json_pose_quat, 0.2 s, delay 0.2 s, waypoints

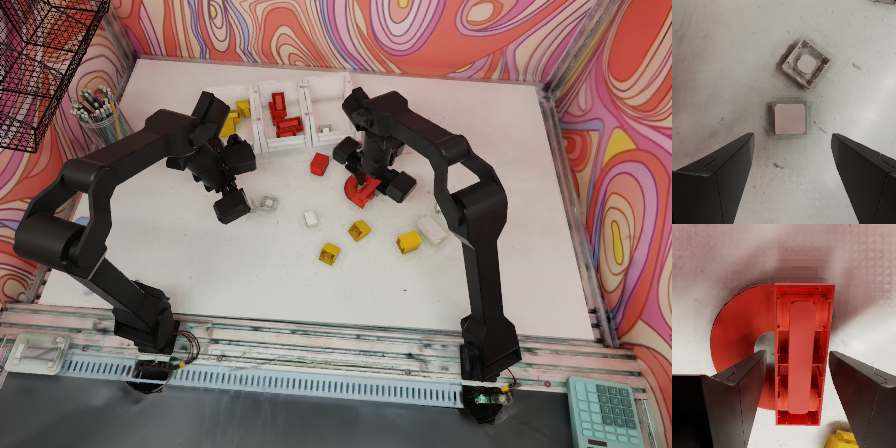R 364 -84 23, -1 0 -100, -58 -82 0, 42. L 292 201 65, 12 -24 -96, -87 -49 1, 50. Camera -159 -29 811, 47 2 -88, 8 -100 2
{"right": {"position": [0.364, -0.084, 0.023], "rotation": [0.001, 0.953, -0.303, -0.002], "gripper": 0.042}, "left": {"position": [0.292, 0.201, 0.065], "rotation": [0.071, 0.855, -0.501, 0.114], "gripper": 0.050}}

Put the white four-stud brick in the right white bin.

{"right": {"position": [0.365, -0.084, 0.025], "rotation": [0.002, 0.954, -0.301, 0.001], "gripper": 0.043}, "left": {"position": [0.293, 0.200, 0.064], "rotation": [0.069, 0.854, -0.504, 0.114]}}
